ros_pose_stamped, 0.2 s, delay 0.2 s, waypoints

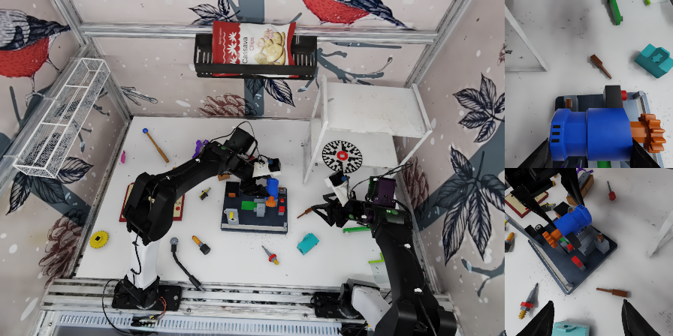R 259 -215 171, 44 68 -59, 71 -66 -23, 59. L 338 -52 129, -8 -71 -70, -100 8 4, 65. Camera -108 -19 932, 54 2 -84, 4 -100 0
right_pose: {position: {x: 0.2593, y: -0.2154, z: 0.1713}, orientation: {x: -0.835, y: -0.309, z: -0.365, w: 0.271}}
right_gripper: {position: 0.0593}
left_pose: {position: {x: 0.3381, y: -0.0518, z: 0.1293}, orientation: {x: 0.632, y: -0.673, z: 0.247, w: 0.295}}
left_gripper: {position: 0.0646}

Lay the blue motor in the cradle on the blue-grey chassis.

right_pose: {position: {x: 0.2589, y: -0.2150, z: 0.1722}, orientation: {x: -0.834, y: -0.309, z: -0.367, w: 0.272}}
right_gripper: {position: 0.0602}
left_pose: {position: {x: 0.3682, y: -0.0547, z: 0.1053}, orientation: {x: 0.641, y: -0.660, z: 0.274, w: 0.280}}
left_gripper: {position: 0.0232}
